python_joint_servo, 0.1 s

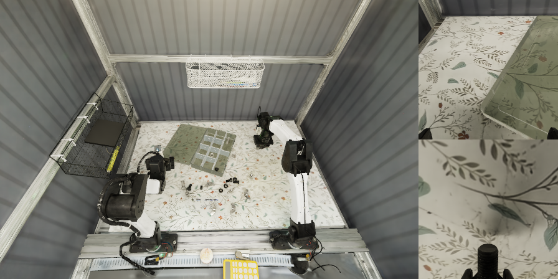R joints 6 139 122 -68 0 5, 491 -251 40, 8 1 -100, 2 -100 -1, 24. L joints -2 93 25 43 -13 0, 399 327 81, 89 19 -42, 16 -98 -9, 94. Camera -129 71 877, 63 -1 -77, -2 -100 0
right.servo_j([0.104, 2.434, 2.136, -1.181, 0.001, 0.085])
right.gripper.move(0.024)
left.servo_j([-0.039, 1.622, 0.436, 0.755, -0.224, -0.005])
left.gripper.move(0.094)

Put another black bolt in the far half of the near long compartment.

right.servo_j([0.171, 2.358, 2.186, -1.271, 0.005, 0.232])
right.gripper.move(0.000)
